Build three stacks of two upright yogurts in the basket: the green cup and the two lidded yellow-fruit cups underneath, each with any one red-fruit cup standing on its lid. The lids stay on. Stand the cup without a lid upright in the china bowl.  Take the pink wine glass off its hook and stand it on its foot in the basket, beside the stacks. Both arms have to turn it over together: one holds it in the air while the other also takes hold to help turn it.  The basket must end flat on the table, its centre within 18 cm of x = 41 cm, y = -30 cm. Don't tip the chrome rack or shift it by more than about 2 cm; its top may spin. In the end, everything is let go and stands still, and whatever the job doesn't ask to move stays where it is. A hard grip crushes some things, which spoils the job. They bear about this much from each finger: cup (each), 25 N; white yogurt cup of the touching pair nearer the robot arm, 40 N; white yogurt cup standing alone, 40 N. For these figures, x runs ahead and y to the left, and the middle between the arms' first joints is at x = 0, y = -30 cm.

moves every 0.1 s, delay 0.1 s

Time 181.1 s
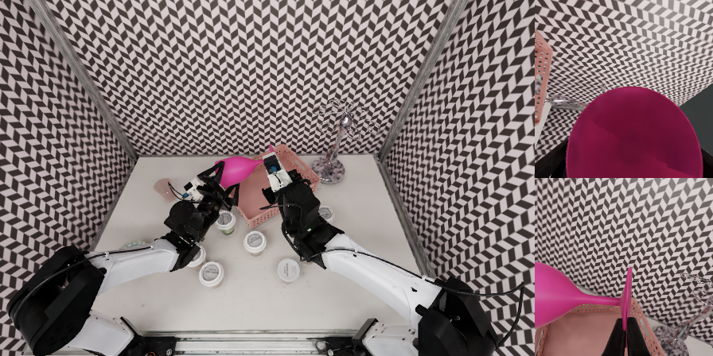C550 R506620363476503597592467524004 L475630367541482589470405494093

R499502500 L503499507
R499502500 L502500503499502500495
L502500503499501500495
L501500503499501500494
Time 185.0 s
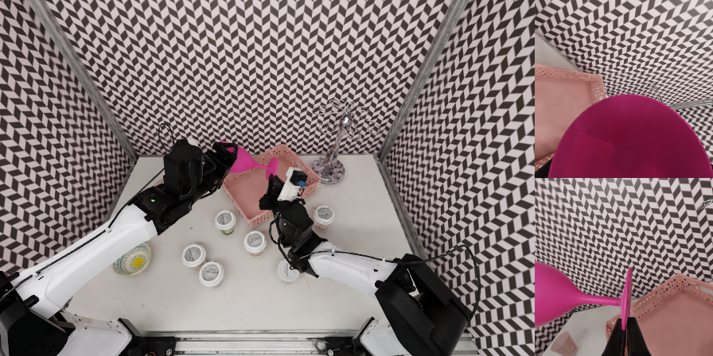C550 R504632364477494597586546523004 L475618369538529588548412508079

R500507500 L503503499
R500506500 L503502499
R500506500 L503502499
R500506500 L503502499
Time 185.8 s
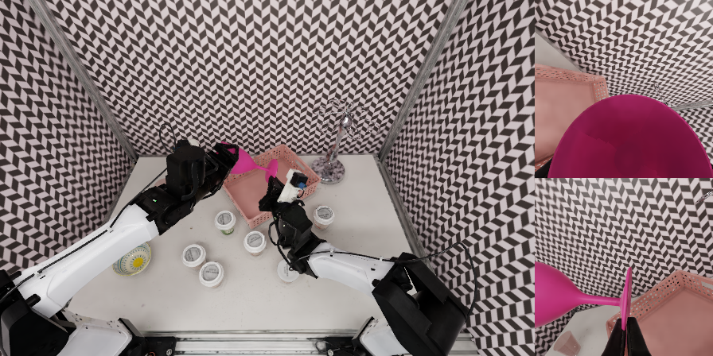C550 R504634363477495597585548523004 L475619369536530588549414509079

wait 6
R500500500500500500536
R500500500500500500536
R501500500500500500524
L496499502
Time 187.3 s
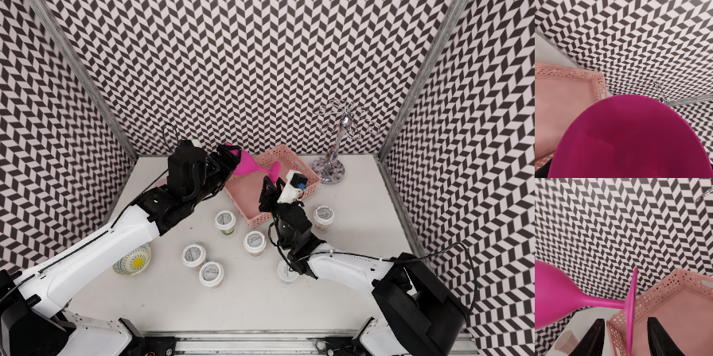C550 R504637362476497597585548523039 L477619368539530587550414507079

R512496460501500500500 L497499501
R513492466 L497499501
R515503471498501495540 L498501504500500503500
R517519475494500488540 L498503508500500506500
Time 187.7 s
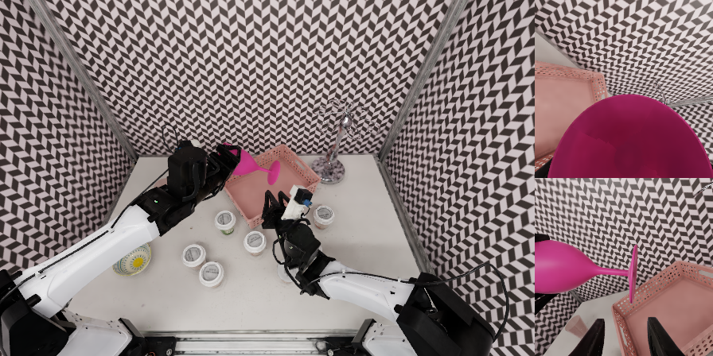C550 R506636350473495596583549526058 L477619368538530587550413508079

R516526478492499486529 L499504508500501507500
R515532479490498482509 L501508514500503512500
R513537479488496479505 L502510518500505516500
R510534482489496481500 L502509516500505515500
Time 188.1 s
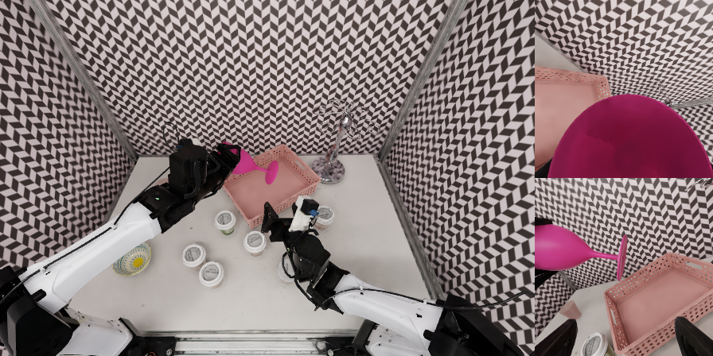C550 R511643343471506595588540524087 L476621372536532588556417507079

R511537481489494480500 L504512517500506518500
R511541478488493479500 L505515518500508521500
R509537481489494481500 L506512517500508519500
R510537479488494481500 L504515518499508521500
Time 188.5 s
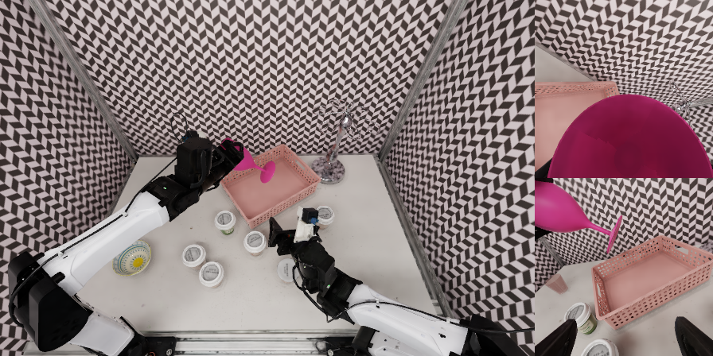C550 R514652337468520593592529526087 L476624378533536587568427505079

R511540477487493479500 L504517519499508523500
R511535480489493482500 L504513516499508519500
R513538478489493480500 L504517518499508521500
R514541476488493479500 L503520520498509524500
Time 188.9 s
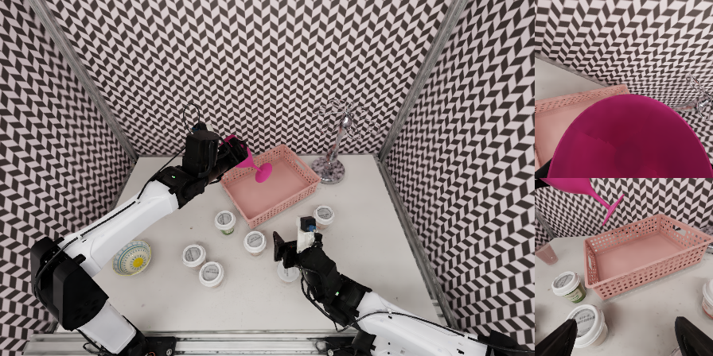C550 R516660332466534588594518529087 L476628384530542586580440501079

R512533481490494483500 L504515516499508519500
R511530482491495484500 L503518517498508521500
R511528483491495485500 L502520518498508524500
R510526484492495486500 L503520525499509527500
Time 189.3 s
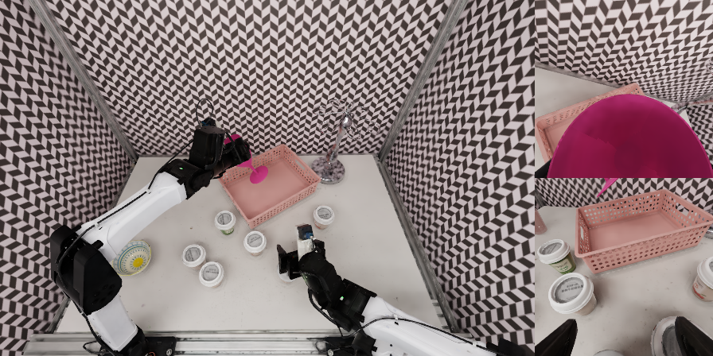C550 R519669326467546582594508533087 L477631391528547584589455496079

R510521486494496488500 L501524525498509528500
R507514490496497491500 L498522517497507523500
R505509493497498494500 L497520514497506521500
R504506496498498495500 L497517512498505519500
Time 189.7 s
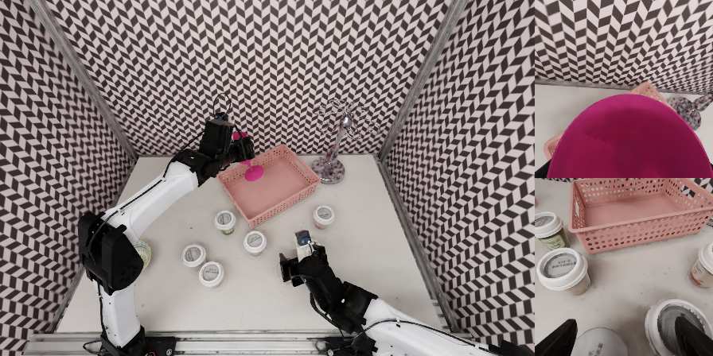C550 R521673324469553579594502535087 L478636398523552582596474490079

R504504497499499496500 L499514513499505518500
R503502498500499497500 L498514510498504515500
R503502498 L498515508497503514500
R503501498 L497514507497503513500
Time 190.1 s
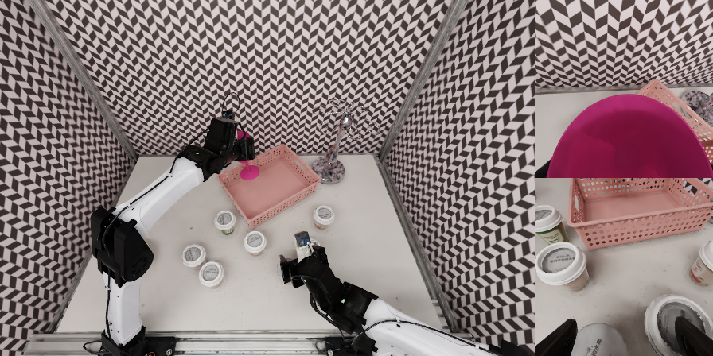C550 R521674323469554578593501536087 L478638401520554582598486486079

R502501499 L497513508498503512500
R502501499 L497514508497503511500
L497514508497502511500
L498513508497502511500
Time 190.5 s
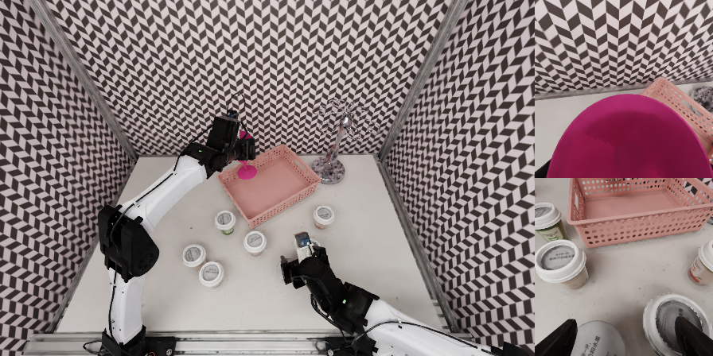C550 R521674323469554578593500537087 L478639404517555582598493484079

L498512504497502509500
L498511502497502507500
L498510500497501505500
L498509500498501505500
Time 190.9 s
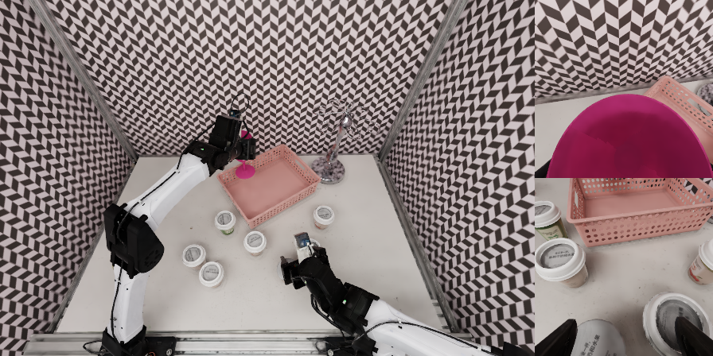C550 R521674323469554578593500537087 L478640405516556581598497483079

L498509500498501504500
L499509500498501504500
L499509500497500503500
L499508500498500502500
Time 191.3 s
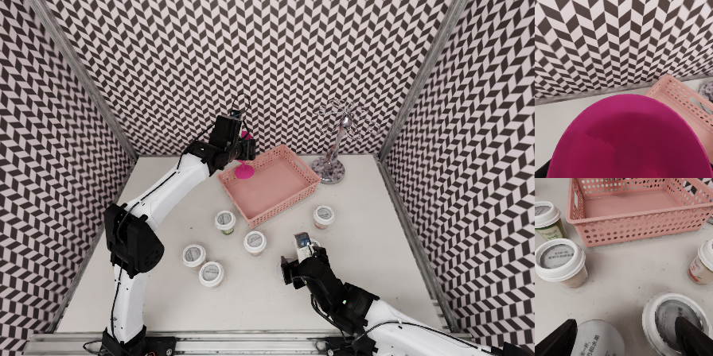C550 R521674323470554578593499537087 L478641405515557581598500482079

L500505500
hold
hold
hold
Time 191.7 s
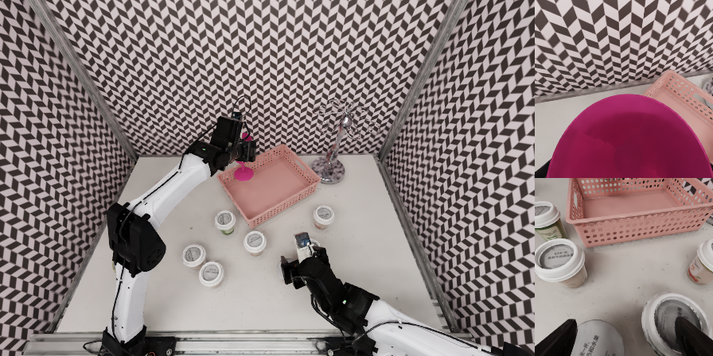C550 R522674323470554578593499537087 L478642405514558580598501482079

R492498498499499500500 L500508500
R484495496498499499500 L500517500500500501500
R471491494497498499500 L500529499
R463485494497499500500 L500530500
R467484496497501501500 L501519501504500499500
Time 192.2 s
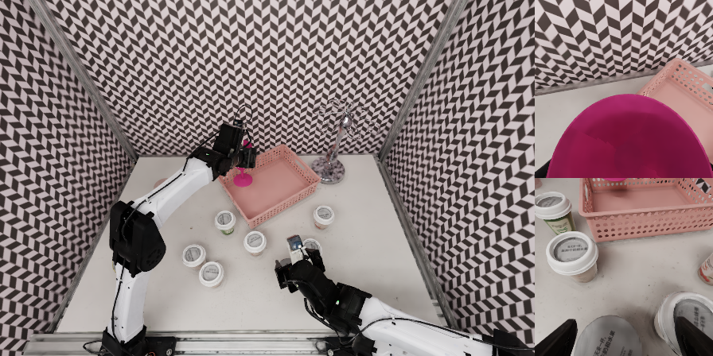C550 R513674320467558575591497542087 L477655404512563577598503482079

R468486496497502501500 L502506503506500498500
R467489495496502500500 L503497505508500497500
R463491494495501500500 L503499505508500497500
R461492493495501500500 L503501503506500497500
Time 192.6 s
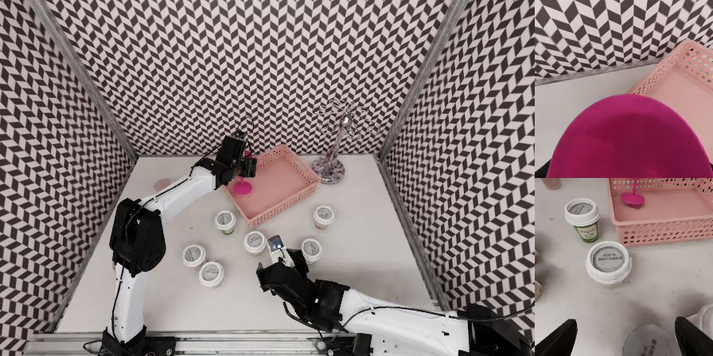C550 R501671317465560572589498545087 L476663404511563577598504482079

R461494493495502500500 L503499503506500497500
R461496492495501499500 L503498503506500497500
R461498492495501499500 L503499502505500497500
R461499492495501498500 L503500502504501498500
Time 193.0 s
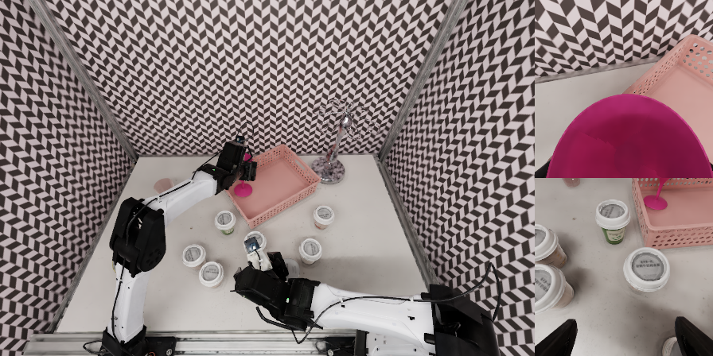C550 R487669313464564568588499547087 L477666405512560579598504482079

R461500492495501498500 L502502500503501498500
R460502492495500498500 L502502499
R461503492495500498500 L501502498
R467504493496500498500 L501501497
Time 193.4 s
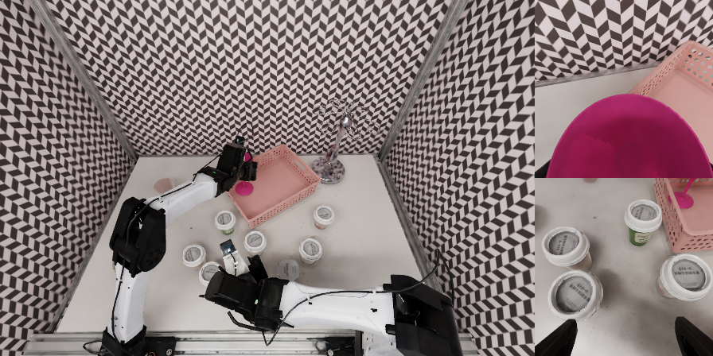C550 R473670310464567564587499549087 L477666405513558581598503483079

R468505492495500498500 L501502497
R470506492495500498500 L501502497
R473506493495500498500 L501502497499501500515
R479507493495500498500 L501502496499501500515
